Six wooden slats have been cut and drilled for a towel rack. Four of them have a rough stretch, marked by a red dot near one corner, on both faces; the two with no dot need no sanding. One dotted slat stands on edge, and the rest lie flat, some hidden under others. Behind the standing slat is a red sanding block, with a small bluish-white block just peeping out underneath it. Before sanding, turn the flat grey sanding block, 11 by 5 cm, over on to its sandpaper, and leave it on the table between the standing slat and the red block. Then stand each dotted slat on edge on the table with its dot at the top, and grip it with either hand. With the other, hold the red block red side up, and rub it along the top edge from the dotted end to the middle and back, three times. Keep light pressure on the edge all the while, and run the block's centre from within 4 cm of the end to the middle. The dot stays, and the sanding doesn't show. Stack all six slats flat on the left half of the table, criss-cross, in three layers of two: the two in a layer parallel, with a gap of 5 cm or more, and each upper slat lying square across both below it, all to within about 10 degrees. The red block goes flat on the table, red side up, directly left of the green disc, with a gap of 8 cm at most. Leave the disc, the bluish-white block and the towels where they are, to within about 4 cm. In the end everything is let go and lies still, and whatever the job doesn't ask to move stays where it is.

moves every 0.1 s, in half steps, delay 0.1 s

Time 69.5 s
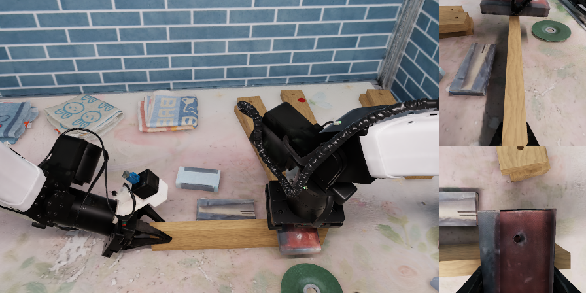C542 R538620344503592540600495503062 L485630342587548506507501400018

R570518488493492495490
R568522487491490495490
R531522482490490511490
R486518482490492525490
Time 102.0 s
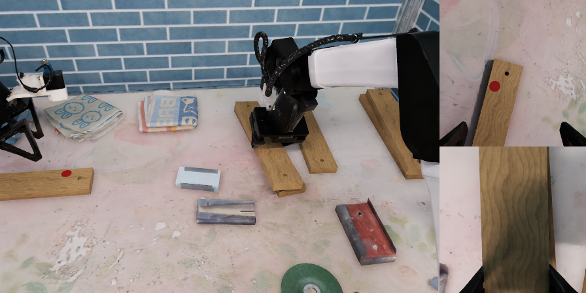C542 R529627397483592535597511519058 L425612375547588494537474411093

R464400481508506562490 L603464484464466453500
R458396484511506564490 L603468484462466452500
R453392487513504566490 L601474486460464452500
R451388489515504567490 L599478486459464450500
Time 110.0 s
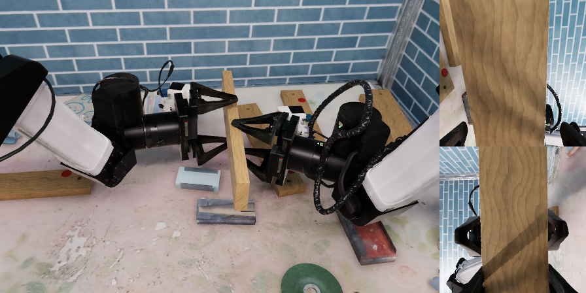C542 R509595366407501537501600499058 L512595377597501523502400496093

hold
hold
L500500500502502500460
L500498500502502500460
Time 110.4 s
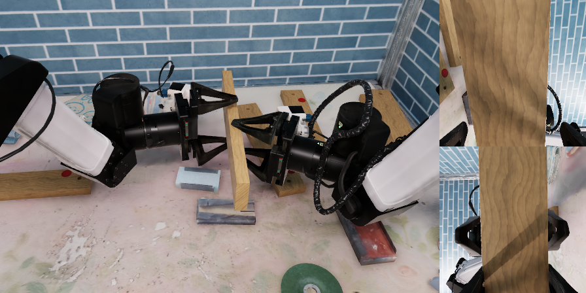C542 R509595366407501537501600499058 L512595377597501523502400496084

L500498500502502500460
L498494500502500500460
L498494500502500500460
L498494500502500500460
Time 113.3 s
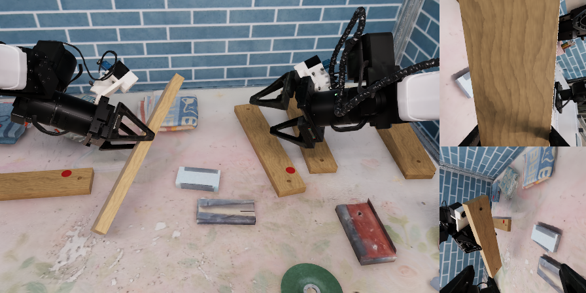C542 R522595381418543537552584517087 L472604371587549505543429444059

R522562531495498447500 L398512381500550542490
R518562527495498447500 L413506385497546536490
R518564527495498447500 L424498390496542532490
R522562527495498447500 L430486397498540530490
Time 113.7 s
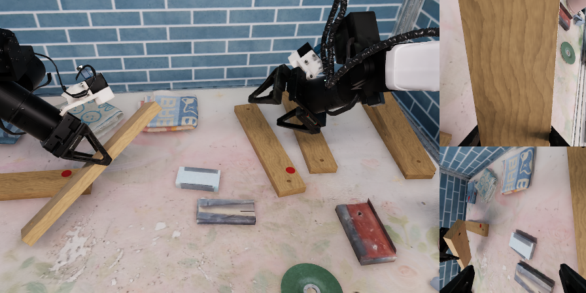C542 R524598388430560539570569520087 L455610364571571497546451426059

R524560530495500447500 L427478403500536528490
R524558530495500447500 L427482401500534528490
R524558530495500447500 L428494397498534530490
R524558530495500447500 L430512393496532530490
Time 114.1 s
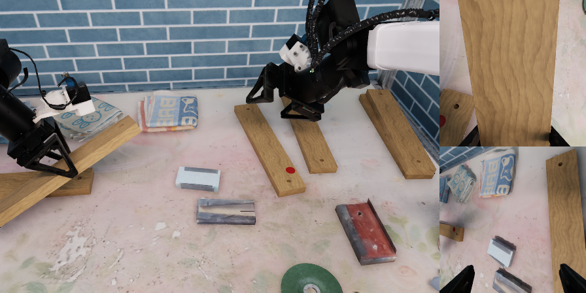C542 R526601395445572541583550523087 L441611360554584499541473413059

R526558530495500447500 L432524394496532530490
R524554515492500458500 L456516411489524519490
R526552518494500459500 L453518417493526519490
R526552520494500457500 L451522420497528522490
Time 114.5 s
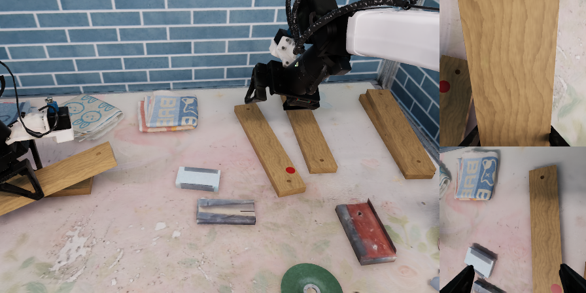C542 R527603401462582543592530526087 L429616354537593502533489406059

R520546517493502465500 L463516420492522515490
R518550517493500463500 L457518419494522517490
R522552515493502463500 L456520423496524518490
R520548515495502467500 L464520422494522515490
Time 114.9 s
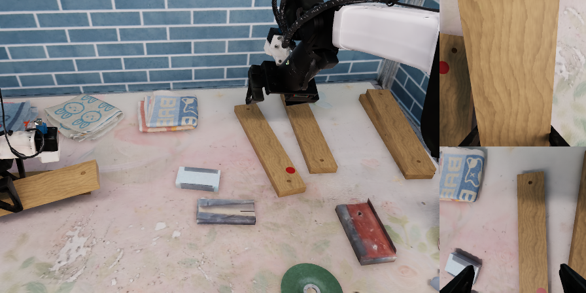C542 R528605405472585545595517527087 L421620351527596506525500403059

R519556509492502471500 L474524428490518513490
R518562502491502477500 L485526437489516509490
R516562502491502479500 L490530438487512504490
R512560502492502483500 L492528438486510502490
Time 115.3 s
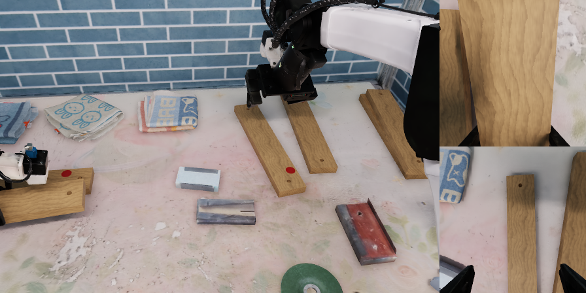C542 R529608408482587546596506527087 L415624348517598511517508402059

R510554501494502485500 L496522441484508500490
R506550501493502489500 L504516444484506498490
R506550501495502491500 L510516445482504496490
R504554501493502493500 L514516443480504495490
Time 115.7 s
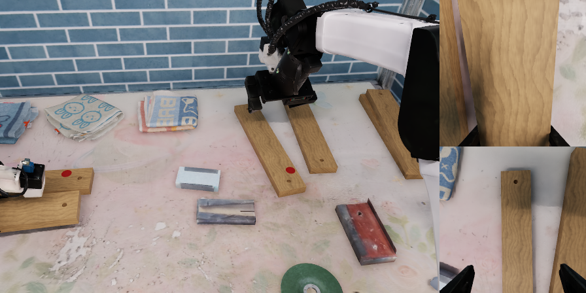C542 R530610408486588545596502527087 L412628348514598512514510402059

R504558499493502493500 L514518443479502493490
R505562497491502493500 L514518441479502493490
R505560495491502493500 L514514441477502493490
R505556495491502495500 L515512439475502492490
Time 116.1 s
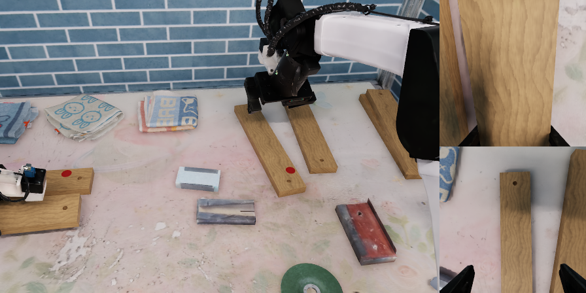C542 R530612409486588546596501527087 L412630348513598514513512402059

R505552493491502495500 L517508440475500492490
R505550493491502495500 L517508438475500490490
R505550491491502495500 L517508438475500490490
R505550491491502495500 L517508436473500490490
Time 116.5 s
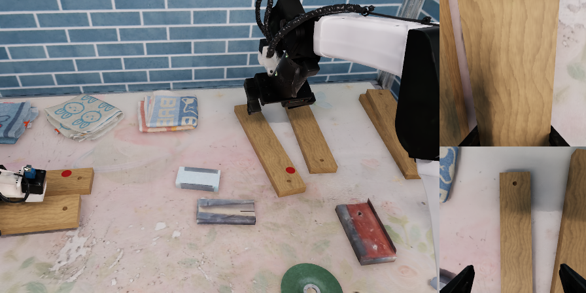C542 R530612409486588546596501527087 L412630348513598515512513402059

R505544491491502495500 L518506442475500490490
R505528495495502495500 L517504448477500491490
R502508498 L516502456481500493490
R500496500 L513502463485500494490
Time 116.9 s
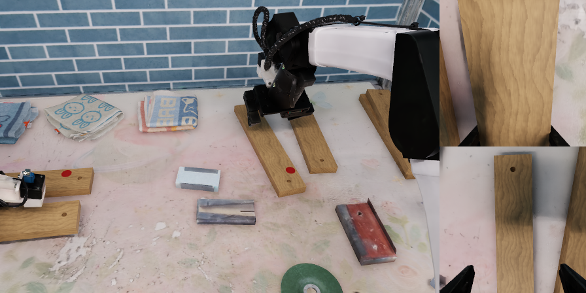C542 R531619408489590542596499527087 L412631345514599510513508401059

R500494502 L510500473489500494490
R500494502 L507498481492500497490
R500494502 L505498491
R500494502 L505498497
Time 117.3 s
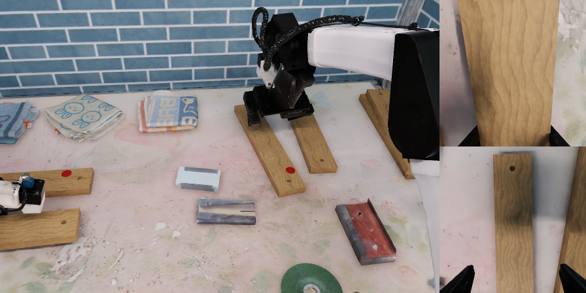C542 R531619408489590542596499527087 L413631340516599504513502401059

R500494502
R500494502
R500494502
R500494502
R500494502
R500506502 L502508502500502498490
R500518502 L502516500500506498490
R498542502 L502528500498506498490
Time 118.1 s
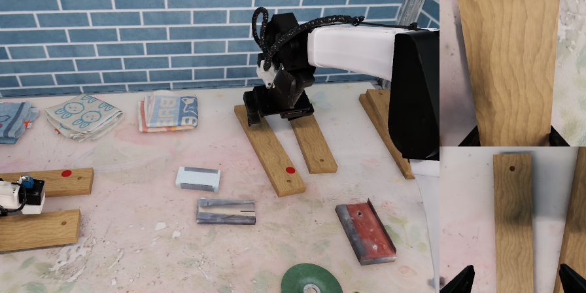C542 R531619408489590543596499527087 L414631340516599504513502401059

R500560500 L501534504500508498490
R500568498 L499536506500506498490
R500564500 L499536508
R500558502 L499532506
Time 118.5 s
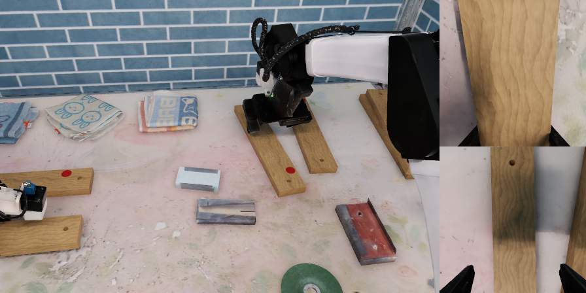C542 R531625408489590543596499527087 L414634340517598503510501401059

R498550502 L499530506
R500542500 L499526506
R500540498 L499524506
R501540496 L499522504
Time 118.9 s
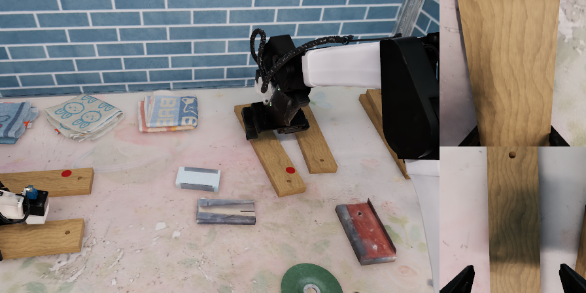C542 R531629409489589544596499527087 L414637340517598504510502401059

R501542496 L499522504
R501540494 L500520502
R501538492 L500518502
R503534492 L500516502498502500526
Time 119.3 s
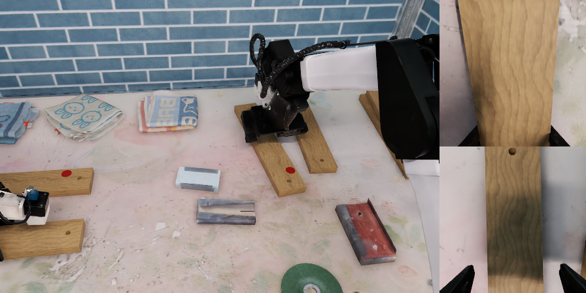C542 R530632409488589544596499527087 L414637340517598504510502401059

R503530492 L498514502498502500526
R503528492 L498512500498502500523
R503526492 L498510498
R503528492 L498506498
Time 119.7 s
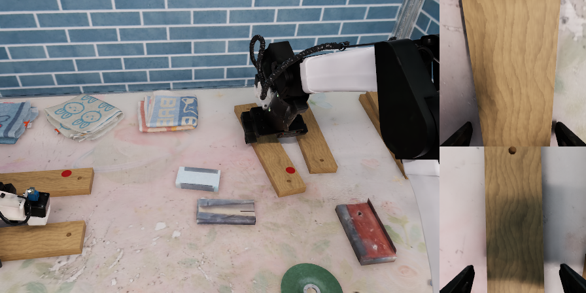C542 R530632409488589545596499527087 L414638341517598504509503400083

R503524490
R503516492
R500504498
R500496502
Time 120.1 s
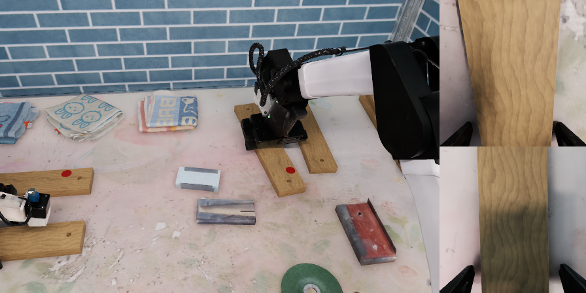C542 R531636408489590542596499527087 L414639341517598504509502400083

R497496504
R498496502
R500496502
R500496502
R500496502
R498496502
R500496502
R500496502
R500496502502500500460 L498490500
R500496502502500500460 L498480500
R500496502502500500460 L502450500
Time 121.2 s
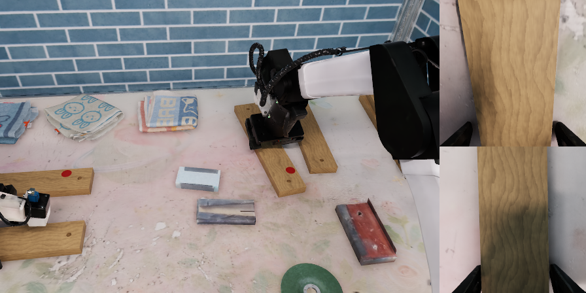C542 R531636408489590542596499527057 L414638341518598503509501400083

R500496502502500500460 L506424501
R497468506504500503460 L526408504497496494500
R497438508506500503460 L546404504492494487500
R499412496506494501490 L568410503483490477482
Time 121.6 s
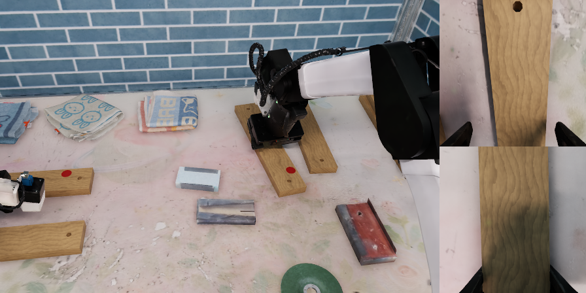C542 R531636408489590542596499527058 L414628343518598503509502400083

R500388486508490497490 L585418498478488473482
R500382470517480494490 L590424494474486468490
R498378459525468491490 L590432492472484468500
R494392469529470494490 L572448488475486474500
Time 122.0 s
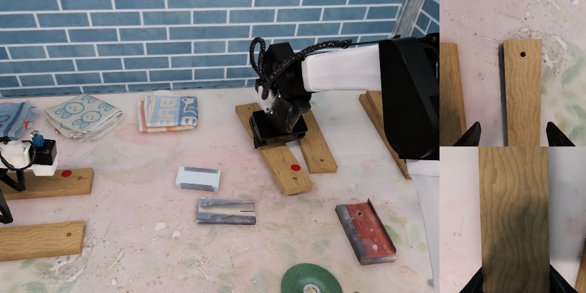C542 R532631403490591540595497531058 L424617346528596498511495401066

R492406473533466493490 L574450492476486472500
R491412475540462491490 L579448495474486470500
R494424485535468493490 L565458497479488477500
R492418485540464491490 L571460498479486475500
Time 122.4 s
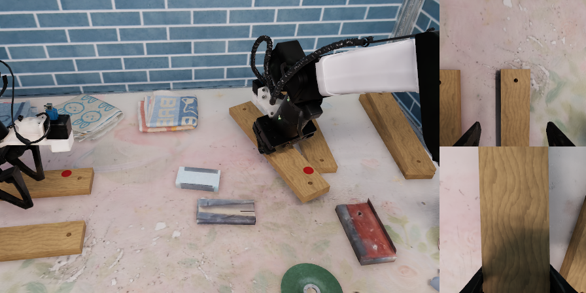C542 R533625392488590543587489547058 L435610348540591490514483402066

R488412488547460493490 L579462497478486473500
R492412473550456491490 L590458507474484468500
R489410466550452491490 L598456510474484466500
R486408472552450491490 L598454510473482464500
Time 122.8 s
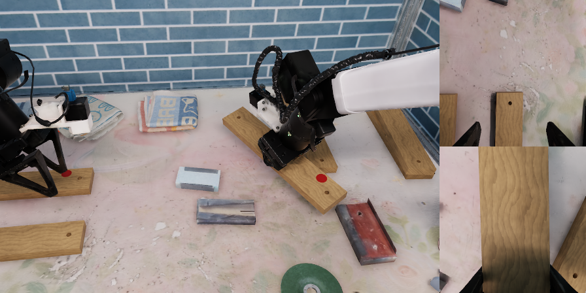C542 R534623384485586549578480560058 L444607350549586485515474405066

R484410473554450491490 L598452508473482464500
R484412471554448491490 L600450510471482464500
R482414467554448491490 L599450512471484464500
R482414467553448493490 L597448512471484464500
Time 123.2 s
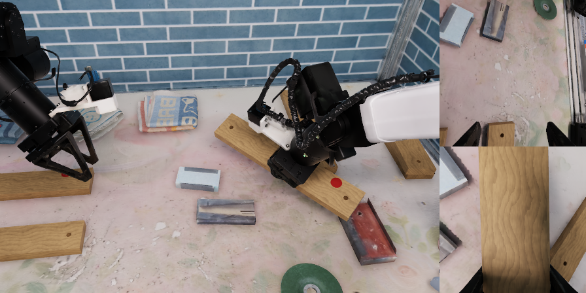C542 R535618373478579557557463573058 L459602353564574478516460410066

R478416467551448493490 L597448512471484464500
R477416464551446493490 L595448511471482464500
R475418462551446495490 L597446512471482464500
R475420460549446495490 L595450513471484464500
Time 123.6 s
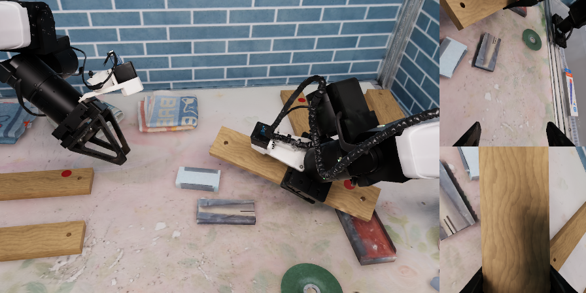C542 R536614365471574561539450578058 L470598355574562475514449415066

R475422462547448496490 L589454514476486466500
R473428476540458500490 L571462514482488473500
R474434482536464501490 L559472508487490480500
R476440486534468503490 L554480506492492483500
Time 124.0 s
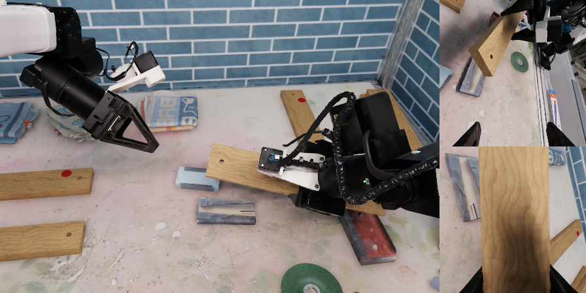C542 R536610356462568563517438577058 L482594356583549473512437423066

R478442487532470502490 L550486501494494487500
R477444489530474504490 L545492496495496489500
R477444493527478506490 L537490495495496489500
R478448497523482507490 L529486496499498490500
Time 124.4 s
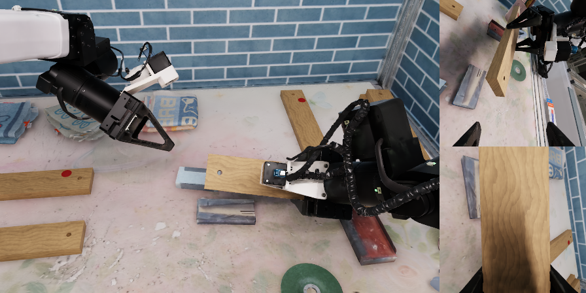C542 R536608354458565563509433574058 L487595357584546473511435425066

R480452497521482507490 L527482496501498490500
R482454496521484507490 L527482494501498492500
R483454494521484507490 L528484490501500492500
R485456494519484507490 L526482487501500492500
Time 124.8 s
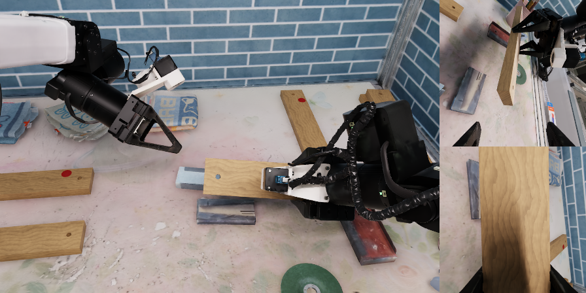C542 R536607352456563563504431572058 L490596357585545473512434426066

R482456498517486508490 L521478491503500492500
R482458501515488510490 L516476490503500492500
R483460504515490510490 L513472492505500493500
R485460504515492510490 L512472490505500493500
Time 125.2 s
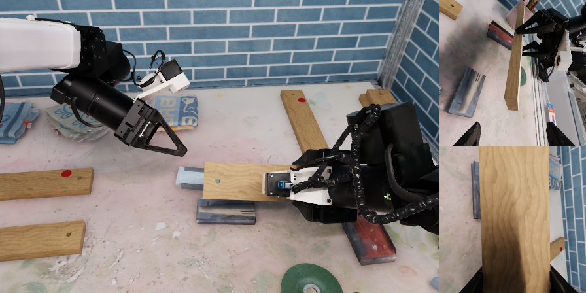C542 R535607351454563563501430571058 L491597357585545473512433426066

R485460504515492510490 L512470490503500492500
R487462506515494510490 L512470490505502493500
R489472507511496508490 L509470491505502493500
R493480509507498505490 L507478495503500494500
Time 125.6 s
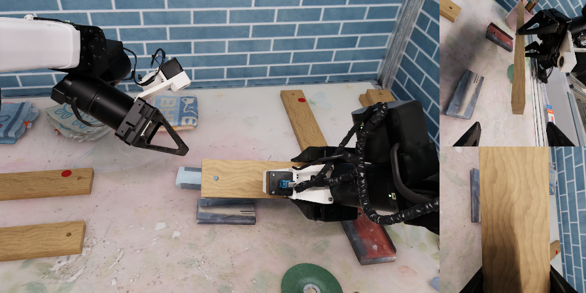C542 R534604351451559564501427569058 L492596356586544473511434426066

R495488507506500503490 L502490498
R497492506
R499494504 L500504500
L500504500
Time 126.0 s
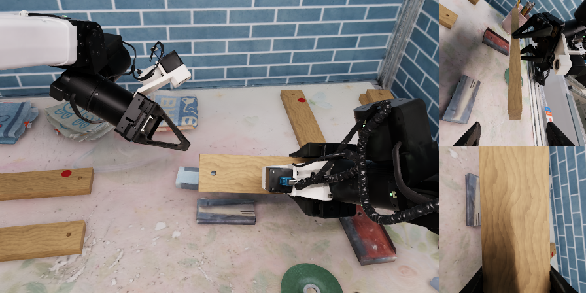C542 R533602351449557565502426567058 L493593356587542474510435425066

L500504500
L500504500
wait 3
L508506497
L517510494
L532516488
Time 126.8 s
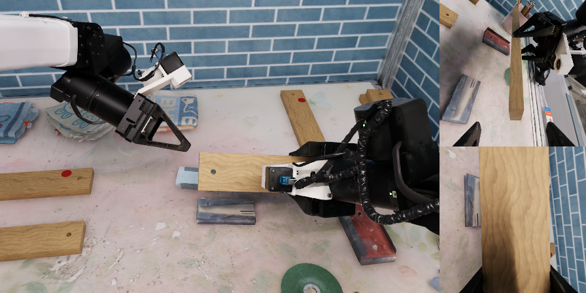C542 R533602352449557565502425566058 L493594355587542474510434426066

L540514487
L533506493
L530502502508498499500
L525500508508496499500
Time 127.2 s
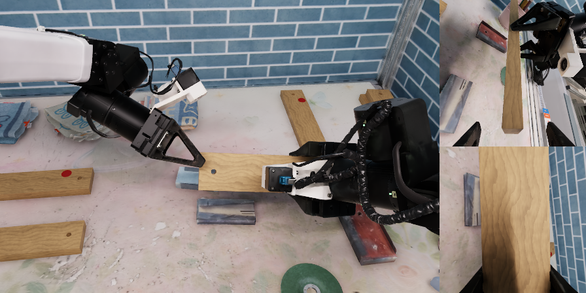C542 R533602352450557565502425566058 L499597351586542471509432427066

L523504505506496499500
L519504507506496499500
L520502505506498499500
L517500506508498499500
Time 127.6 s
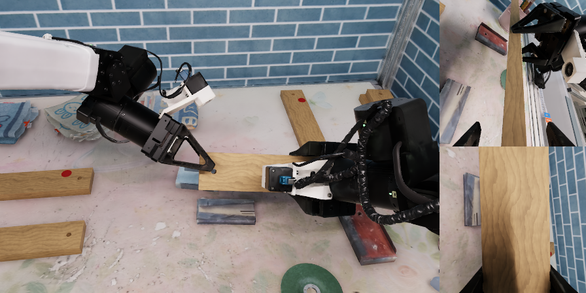C542 R533602352450556565502425566058 L502599351586542472509432428066

L515498506508498501500
L516500504506498501500
L513500506508498501500
L507500505508498501500
